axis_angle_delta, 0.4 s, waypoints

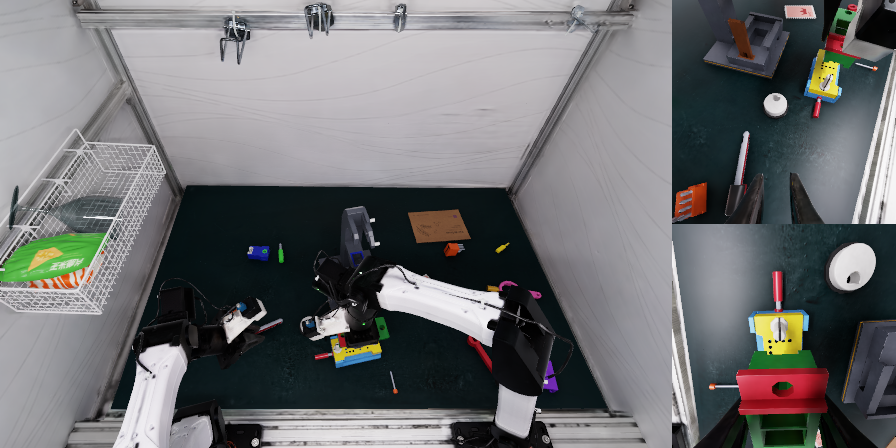R 198 3 107, 3 4 -100, 98 19 4, 50. L 190 221 122, 36 -67 -65, -88 -47 0, 23. Camera -121 56 877, 64 -1 -77, -1 -100 1

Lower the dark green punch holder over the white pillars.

right position: -0.3 1.0 -1.8; rotation: -0.80 0.60 0.06 2.1; gripper: 3.6
left position: 0.0 0.0 0.0; rotation: -0.64 -0.05 0.77 0.4; gripper: 2.3
